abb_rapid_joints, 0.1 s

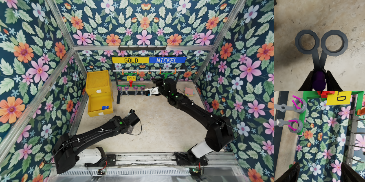R joints 29 91 73 -1 0 -89, 446 -63 282, 83 44 -33, 29 15 94, 71. L joints -55 71 51 -53 -19 -27, 194 130 119, 43 -3 -90, -39 -91 -15, 20. Camera -117 68 886, 63 -1 -77, -1 -100 0
T_ROB_R: MoveAbsJ [28.7,90.7,72.7,-0.6,0.4,-89.1], vmax, fine, tool0;
T_ROB_R: g_MoveTo 71.3;
T_ROB_L: MoveAbsJ [-55.0,70.8,51.2,-52.8,-19.0,-26.7], vmax, fine, tool0;
T_ROB_L: g_MoveTo 19.9;

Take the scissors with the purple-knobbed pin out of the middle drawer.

T_ROB_R: g_MoveTo 72.0;
T_ROB_L: MoveAbsJ [-58.1,76.7,53.0,-46.6,-20.5,-29.3], vmax, fine, tool0;
T_ROB_L: g_MoveTo 9.5;
